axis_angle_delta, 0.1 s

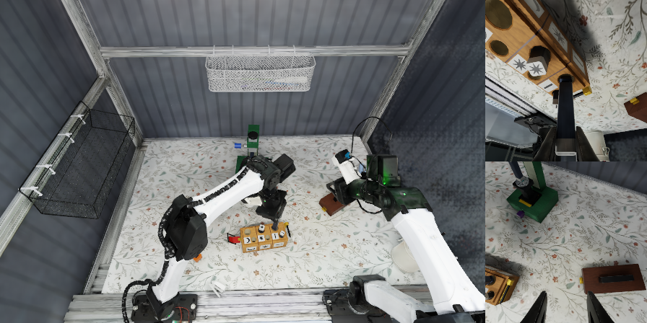R 296 -247 244, 64 30 -70, 42 -91 -1, 39. L 229 -63 151, -18 -28 -94, 87 -50 -1, 17. Camera -122 54 880, 63 -1 -77, -2 -100 -1

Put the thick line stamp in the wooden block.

right position: 0.0 0.0 0.0; gripper: 3.9
left position: 0.1 -0.2 -0.6; rotation: 0.96 0.27 0.00 0.7; gripper: 0.1
